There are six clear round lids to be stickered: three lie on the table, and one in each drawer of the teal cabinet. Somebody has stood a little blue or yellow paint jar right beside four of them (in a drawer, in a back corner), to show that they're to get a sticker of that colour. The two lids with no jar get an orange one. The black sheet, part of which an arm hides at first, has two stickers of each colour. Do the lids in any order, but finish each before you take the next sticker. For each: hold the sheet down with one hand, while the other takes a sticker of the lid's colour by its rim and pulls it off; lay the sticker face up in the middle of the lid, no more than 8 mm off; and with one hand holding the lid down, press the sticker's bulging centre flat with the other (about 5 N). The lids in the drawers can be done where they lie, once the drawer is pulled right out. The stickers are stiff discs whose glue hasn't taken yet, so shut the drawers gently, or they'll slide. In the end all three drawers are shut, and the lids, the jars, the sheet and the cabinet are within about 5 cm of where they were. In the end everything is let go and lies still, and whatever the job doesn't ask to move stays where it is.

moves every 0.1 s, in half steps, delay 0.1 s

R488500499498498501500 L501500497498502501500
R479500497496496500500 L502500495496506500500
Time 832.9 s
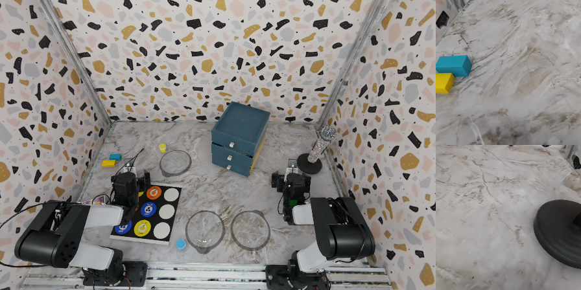C549 R574695383526537589596483478094 L411693381472538588595520522094

R447500490489488501500 L507500486491512500500
R423496486486484502500 L513498481489520501500
R387492480478476506500 L516500468483528501500
R365496477472472506500 L520510458477536502500
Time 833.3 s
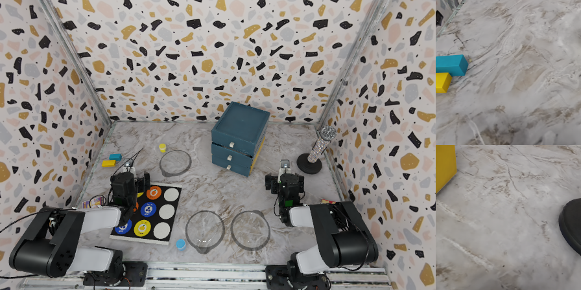C549 R564695381518541589598483489094 L412692379476540588597520517094

R348500472463470506500 L525520449470544503500
R344508465456470505500 L531526443467550505500
R344514460452470505500 L535534437462554504500
R346516460451470503500 L539536433461558505500
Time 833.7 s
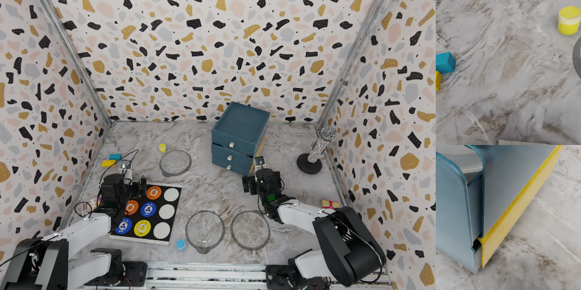C549 R536691378496553585598486513094 L413691373490548587598522499094

R346524460446468503460 L542532434461560503492
R341528458444466502460 L545522435465560501492
R338526457444464502460 L545514437467562500495
R336522456444460504460 L546510434470562501500
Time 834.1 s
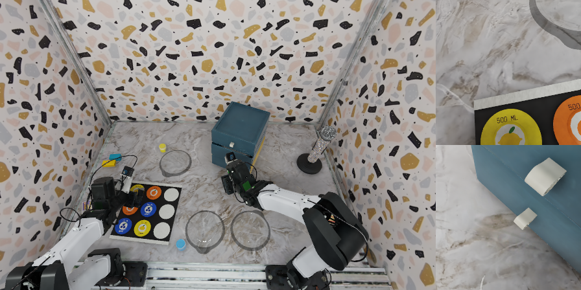C549 R505692375477571566593495538045 L416695363511564576593520469087

R336522456443458505460 L545510432471562498500
R335520454443458505474 L545510430471562498500
R338520452443458505491 L541508432472560498500
R343520448444456502500 L542508434472560498500
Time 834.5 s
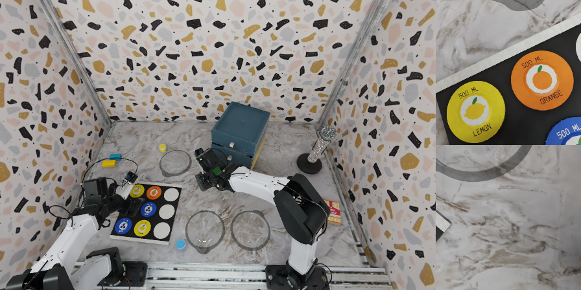C549 R475693373461582542582510557000 L420697354527575560582515444087

R367530448445458501500 L536510441474556497500
R388540449448462498500 L533512447478552495500
R422550451454466495500 L525512459482544495500
R441554455460468495500 L523508469487538495500
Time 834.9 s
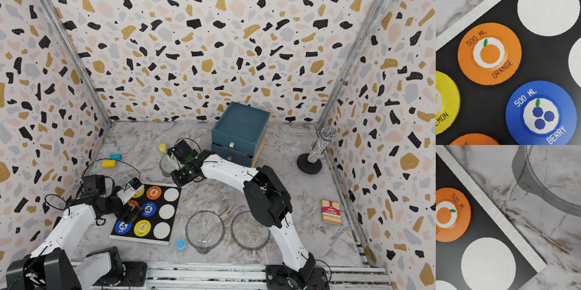C549 R455695371453586520571524566000 L422701348538582544568507427087

R469546457469476495500 L519502480491530495500
R480534463476480496500 L515496489495522494500
R494518468483486497500 L514490491498514492500
R495506476488490497500 L513488494501510493500
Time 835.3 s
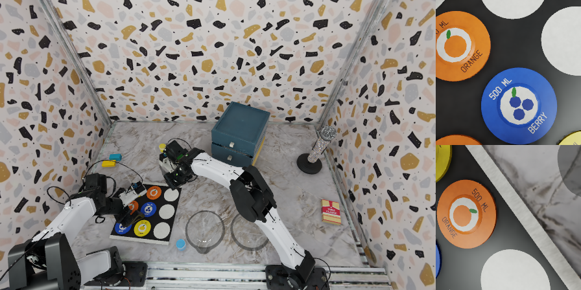C549 R448702368452588504565532569000 L423703345542584533558503419087

R497504479492492497500 L512486497501506493500
R499504483492494497500 L512486497501504493500
R499508483494494496500 L512486497500504491500
R499510483494494496500 L510488498501502493500
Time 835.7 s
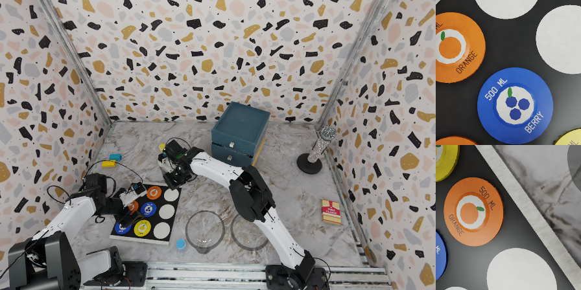C549 R448702368452588502564533570000 L424703344543584532557503418087

R498508486495496498500 L506490499
R499506489 L502494499
R500502496
hold
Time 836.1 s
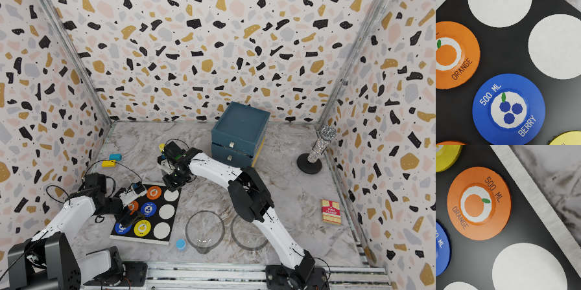C549 R448703366453588498563534570000 L425702344546583532556501417087

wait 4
R499508503 L504508503
R499516503 L508516507
R498524501 L517524512
R498534501 L524536513
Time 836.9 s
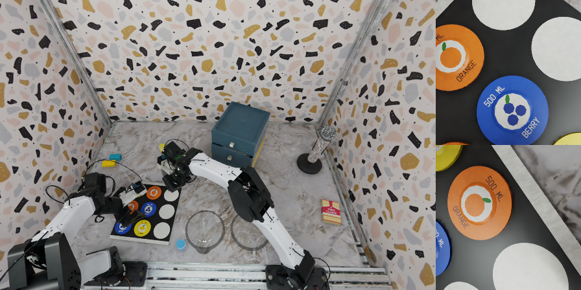C549 R447703366453588499562535570000 L425701346546582534555504417087

R499540498 L524544509494498501500
R501542497 L519546509494496501500
R501538497 L509542509495494503500
R501532497 L503540505497492504500
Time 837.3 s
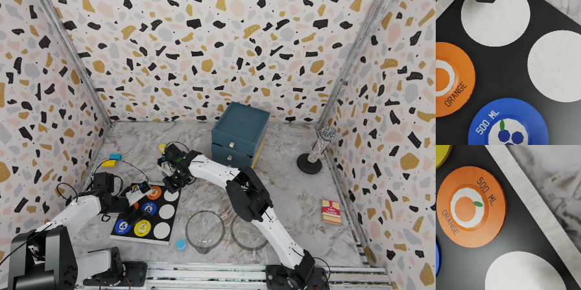C549 R447707366453588498562535570000 L430705347548582532553502416087

R501526497 L498538501495492504500
R503526496 L496536497495494504500
R505526496 L496534495495496504500
R506528495 L495534494495496504500
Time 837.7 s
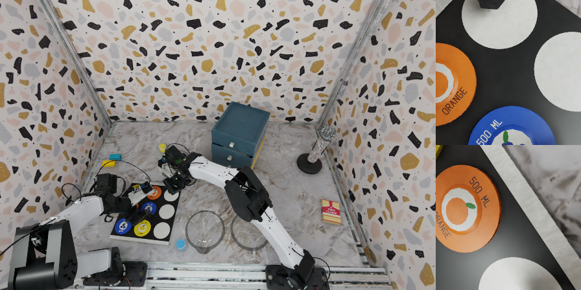C549 R447709366452588499562535570000 L430708348548581533555502416087

R508528494497500495500 L496534491495496504500
R510528493497500495500 L496532491495496504500
R512530492497502493500 L495532489494496505500
R515530491496502491500 L494532487492496506500
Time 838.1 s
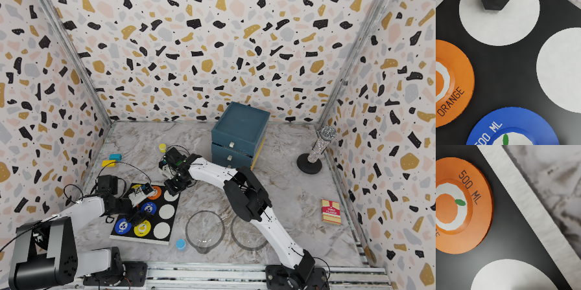C549 R447712366453588498562535570000 L430710348548581534555503416087

R515526491496502491500 L494530487492496506500
R515526491497502493500 L495528485492496506500
R515524491497502493500 L496524486492496506500
R515524491497502493500 L496522486491496504500
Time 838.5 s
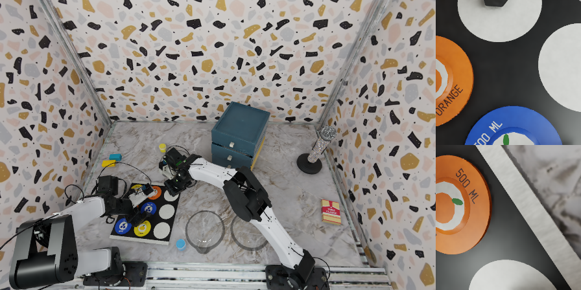C549 R447712366454589498563535570000 L430711348547582533555503416087

R515524491497502493500 L496522486493496503500
R515524491497502493500 L497522488493496503500
R514524491497502493500 L497518488493496503500
R514524491497502493500 L497510495
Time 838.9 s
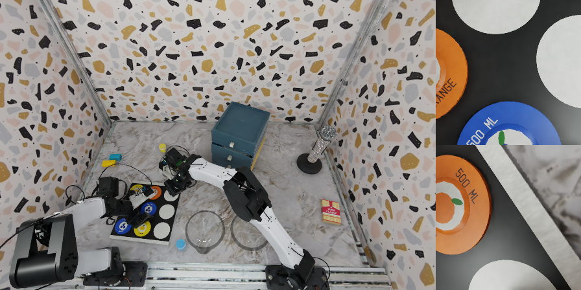C549 R447712366453589498563535570000 L430712347546582532556501417086

R515524491497502493500 L497510495
R514524491497502493500 L497510495
R515524491497502493500 L497510495497498504470
R514524491497502493500 L497510495497498504470
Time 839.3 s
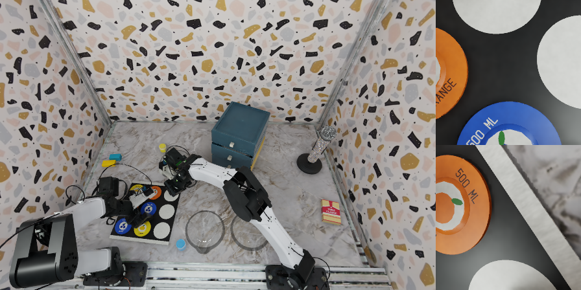C549 R447712366453589498563535570000 L429713348545583533556503417072

R515524491497502493500 L500510491495500503484
R515524491496502491500 L500510491495500503495
R515524491496502491500 L500508491
R515524491496502491500 L500508491
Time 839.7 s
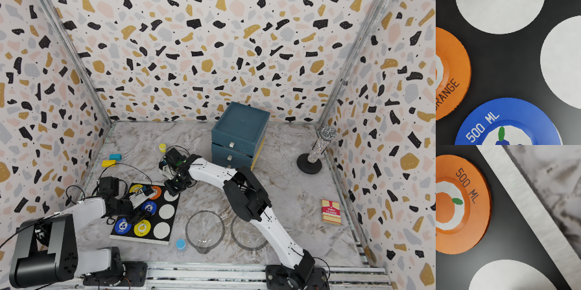C549 R447712366453588498562535570000 L429713348545583533556502417061

R514522491497502493500 L500508491496500500506
R514522491497502493500 L500508491
R514524491497502493500 L503498496499502498500
R515524491497502493500 L506486504505502496500
R515524491496502491500 L509476505506504495500
R515524491496502491500 L510468506508504494500
R515524491497502493500 L510458506508504494500
R514524491497502493500 L511450508508504494500
R515524491496502491500 L510448511508504494500
R515524491496502491500 L511450508506504493500
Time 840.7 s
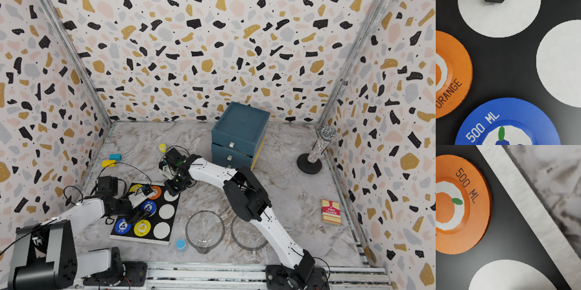C549 R447712366453588498562535570000 L429710348545582534556504417061

R501490502503500501500 L511456506504504494500
R487458510508500512500 L511460504504504494500
R487426510508500516500 L512458503506506493500
R489392510509500520500 L513454500506508493500
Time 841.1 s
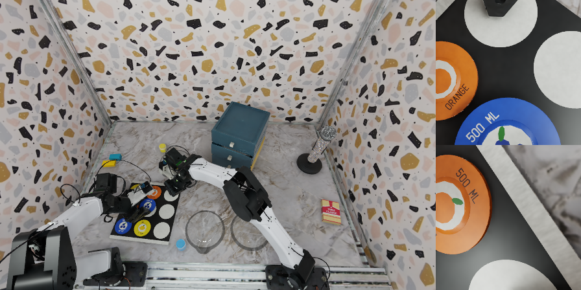C549 R447712366453588498562535570000 L430706348545582534555504417061

R508368498506502522500 L529438495507520492500
R524350486501502522500 L543426489508532494500
R565364460491504519500 L578426474508552494500
R600396444481506516500 L606434457506566493500
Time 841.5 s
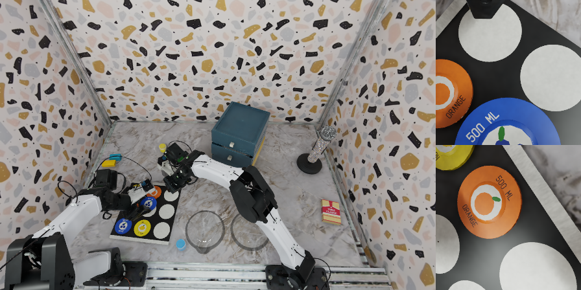C549 R448700364447585498559538571000 L433699347548582531548505413061

R634438424470508512500 L636452441501578493500
R643456415466510512500 L648462435498584492500
R642468407467508513500 L650474438497586495500
R634470404467508515500 L647480446497584495500
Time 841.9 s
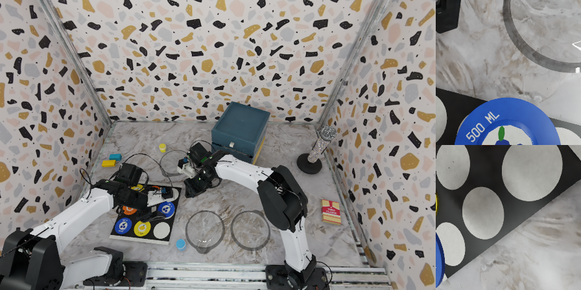C549 R471694351447583487562549561000 L454694337557582507508504400061

R614474409472506515500 L632486462499574494500
R601482413476504516500 L620490472501566493500
R573500426482502513500 L587502488501552493500
R556518436485500509500 L565510496501544493500
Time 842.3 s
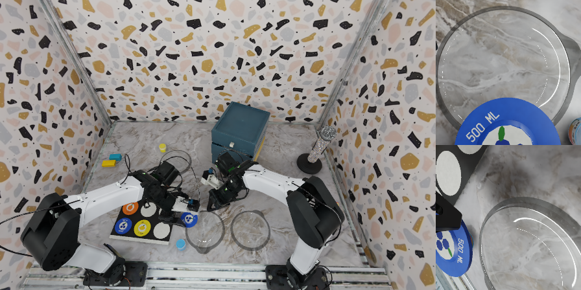C549 R491694338443579477564560548000 L475696330553583482468500405061

R532518456490498507500 L539510499501532493500
R517512474496498506500 L527504501501524493500
R505496491502500508500 L519490502502516490500
R501488497504500509500 L516484501502512490500
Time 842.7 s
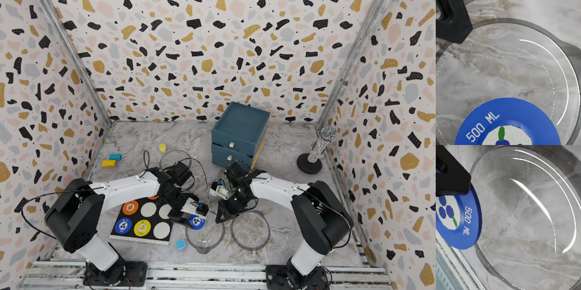C549 R498699331443577471564563543000 L480700330548584475456499410061

R501484497504500509500 L513482500502508490500
R502484499503500507500 L513482499500508491500
R502484499503500507500 L513482499500506491500
R501484497503500507500 L513482499500506491500
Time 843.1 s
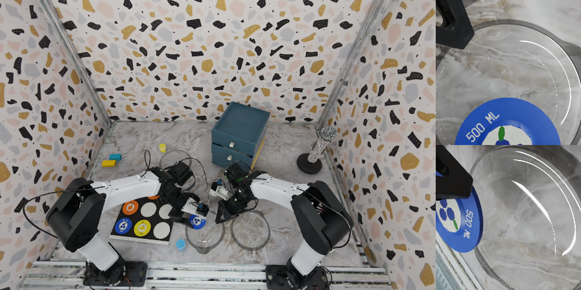C549 R498699331443577471564564543000 L480700331549584475454501411061

R501486497503500505500 L511486499498504492500
R499490498 L505490497497504495500
L503494496
hold
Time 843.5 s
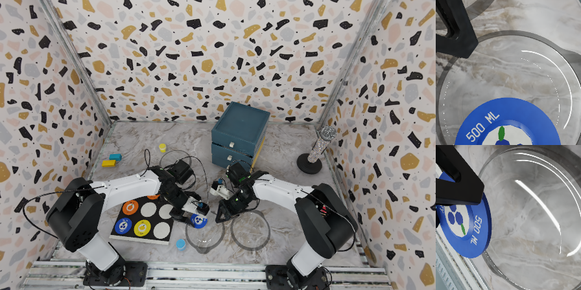C549 R498697331441576472562565544000 L482698331551582474452503412061

hold
hold
hold
hold
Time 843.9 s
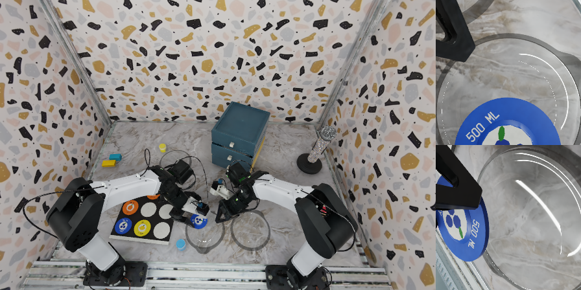C549 R498697330440575472562565544000 L482698330551582473451502413061

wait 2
R502510499 L504510500
R504518498 L509518496
R505530497 L518530491
R506538495498500496500 L524538486501498502500
R505542497 L524546484
R504546498 L521548488502494504500
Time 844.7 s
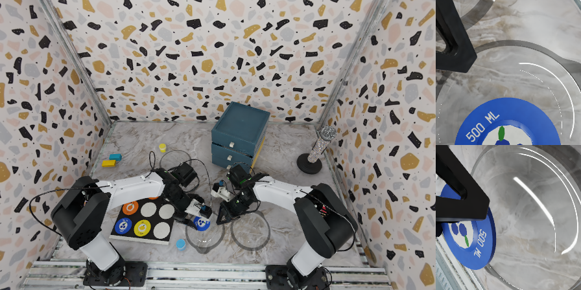C549 R498700330441575472562565544000 L485701329551581472450502414061

R504546500 L513544494502492504500
R503542501 L507538501504492503500
R500534504 L501532506504494505500
R500530504 L496530506504494505500
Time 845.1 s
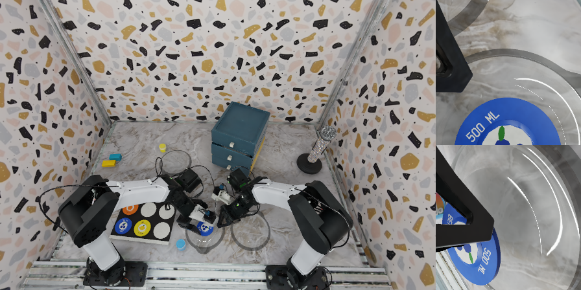C549 R499706329441576471562565544000 L488706327551581472450501413061

R500526504 L493528503503494505500
R501526502 L492526502503496505500
R503526501 L492524502503496505500
R503526501 L492522502503496505500
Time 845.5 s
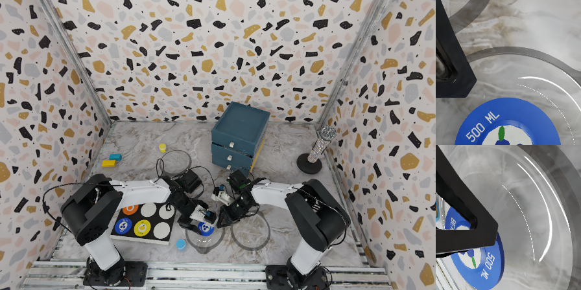C549 R499707329441575472562565544000 L488708327552581472450502413061

R506526499497500495500 L491520500503496505500
R508526498497500493500 L490518498501496506500
R510526498498500490500 L490518498501496506500
R512528497498500490500 L490518498501496506500
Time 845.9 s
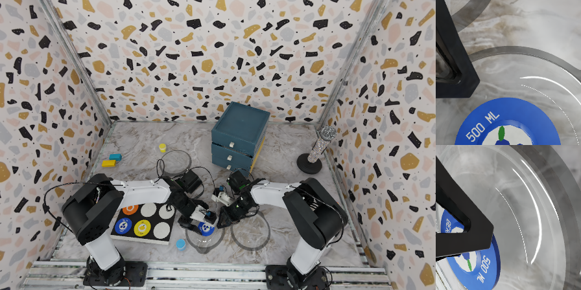C549 R499709329441576472562565544000 L488708327552581472450502413061

R514528498499502487500 L490516498501496506500
R516530497499502487500 L491514500501496506500
R515526495499502487500 L494508501
R512524497498500490500 L498504501
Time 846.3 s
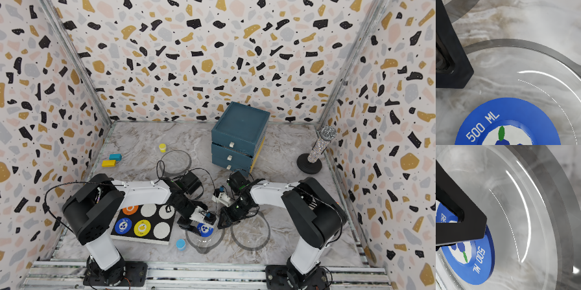C549 R500710329443577472564564544000 L487710327550582473452501412061

R510522498498500492500
R510520498498500492500
R510520498498500492500
R510520498498500492500
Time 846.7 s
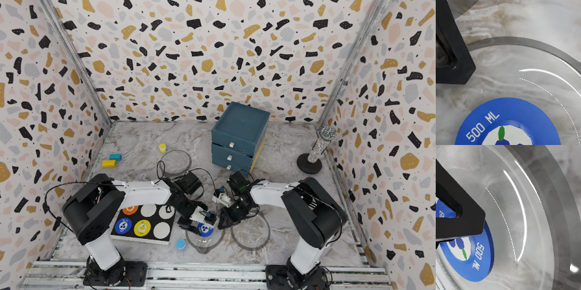C549 R500710329443577472564564544000 L487710327550582474452501412061

R510520498498500492500
R510518498498500492500
R510518498500500491500
R510518498500500491500
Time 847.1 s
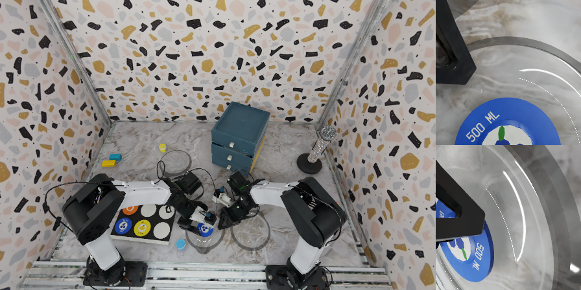C549 R500710329442576471563564543000 L487710327550582474452501412061

R510518498500500491500 L497500499500500500516
R508516498500502491500 L497500499500500500516
R510516498500502491500 L497500499500500500510
R511516499500502491500
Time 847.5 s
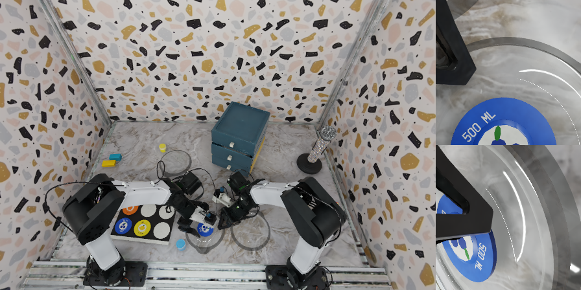C549 R500710329442576471563564543000 L487710327550582474452501412076

R511516499500502491500
R511516499500502491500
R509516500500502491500 L504484505503500496500
R511516499500502491500 L508468507506500493500
R511516499500502491500 L508454507507500492500
R511516499500502491500 L511440508506500490500
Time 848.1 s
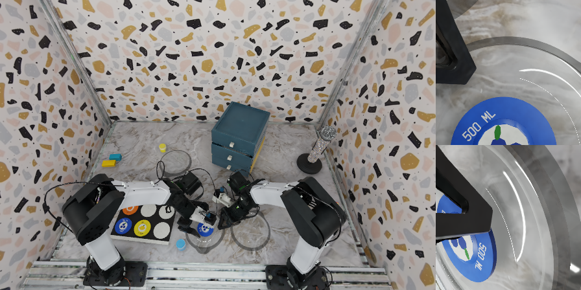C549 R500710329442576471563564543000 L487710327550582474452502412076

R509516500500502491500 L512440507505502491500
R509516500500502491500 L515444508504502494500
R511516499500502491500 L519454507504502494500
R511516499500502491500 L518460505504500494500
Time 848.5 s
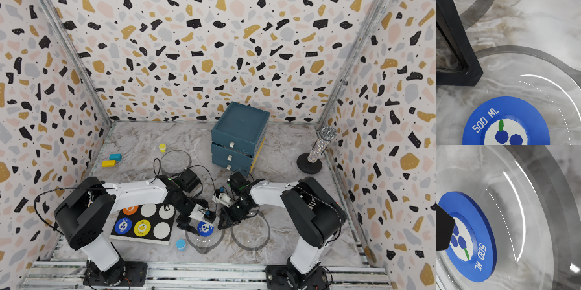C549 R500710329442576471563564543000 L487704327551582475452503412076

R511516499500502491500 L518468505504500494460
R511516499500502491500 L520470506503500492460
R511516499500502491500 L519480509504500494460
R509516500500502491500 L517490508502500495463
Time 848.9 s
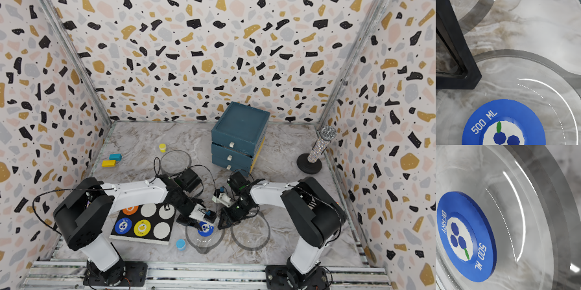C549 R500710329442576471563564543000 L487704327550583475452502412027

R511516499500502491500 L514502507501500497473
R509516500500502491500 L509514505500500500500
R511516499500502491500 L509522505
R511516499500502491500 L508526503498500501500
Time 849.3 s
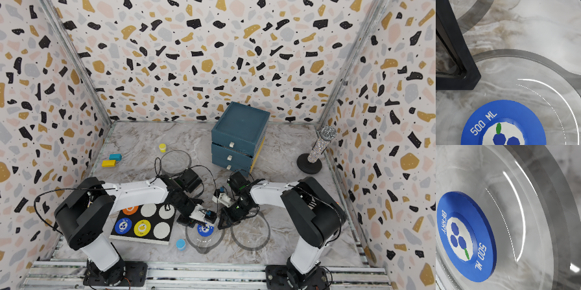C549 R500710329442576471563564543000 L488705327550583475452502412000

R511516499500502491500 L508524503
R511516499500502491500 L511518504
R511516499500502491500 L511514504
R509516500500502491500 L511512504
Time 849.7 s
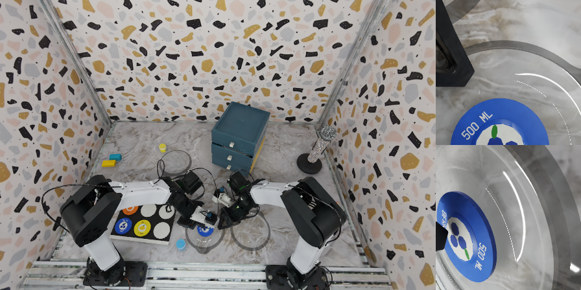C549 R500710329442576471563564543000 L487709327548584474452500412000

R511516499500502491500 L510512502
R511516499500502491500 L508512503
R511516499500502491500 L503516501498500501500
R511516499500502491500 L496520497498500505500
